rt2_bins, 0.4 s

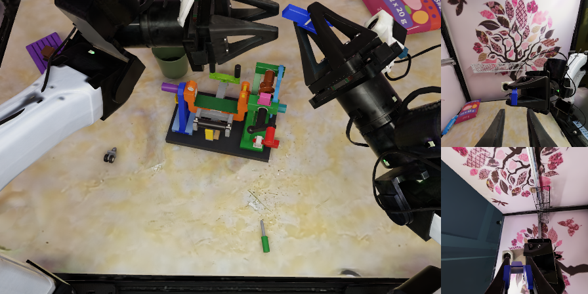R 304 -89 385, 71 60 37, 13 40 -91, 24. L 307 -35 383, -7 -99 11, -99 6 -8, 30. Camera -2 12 712, 41 1 -91, 1 -100 -1

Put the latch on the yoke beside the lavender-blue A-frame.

0 128 128 128 128 128 128 255 126 120 130 128 126 126 170
